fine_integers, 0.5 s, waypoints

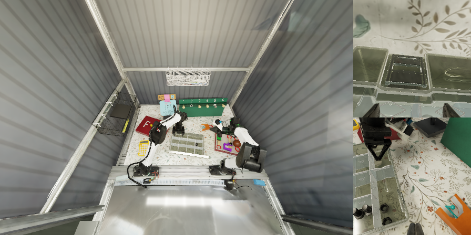R 288 -239 159, 39 79 -47, 89 -45 -1, 0. L 291 40 52, -28 1 -96, -4 -100 0, 63. Camera -147 49 897, 61 1 -79, -1 -100 -2
28800,-23949,15895,-19663,-11998,-11743,0,29082,3988,5223,-31032,634,4443,6345

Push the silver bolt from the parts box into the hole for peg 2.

28783,-23921,15904,-19663,-11998,-11743,0,28785,4199,1966,-30856,543,4888,6380
